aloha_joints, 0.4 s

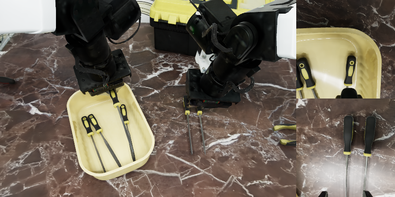R joints 33 93 66 -47 0 32, 292 -112 91, 23 16 -96, 3 -99 -16, 38. L joints -38 101 81 -57 -9 -61, 315 89 110, 26 -3 -97, 38 -91 13, 16. Camera -9 -10 481, 63 3 -78, 3 -100 -1
[-0.668, 1.769, 1.421, -0.987, -0.153, -1.072, 0.17, 0.582, 1.622, 1.154, -0.814, 0.007, 0.561, 0.40]

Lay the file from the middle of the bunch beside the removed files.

[-0.674, 1.640, 1.244, -0.628, 0.067, -1.053, 0.00, 0.563, 1.491, 1.134, -0.787, -0.285, 0.554, 0.41]
